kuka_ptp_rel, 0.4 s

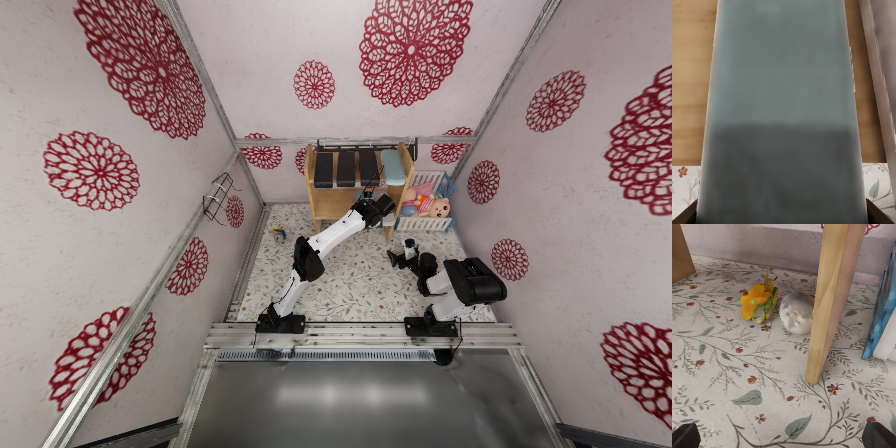R joints 6 91 7 66 -20 -5, 322 -214 86, 86 43 -27, 45 -89 -1, 91. L joints -51 129 136 -71 -30 -45, 388 -52 225, 64 0 -77, 1 -100 0, 75. Camera -161 52 878, 63 3 -78, 2 -100 -2

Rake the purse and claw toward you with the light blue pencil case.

L: PTP_REL {A1 -0.06, A2 0.08, A3 0.19, A4 -0.15, A5 0.01, A6 -0.06}
L: GRIP(33.9)
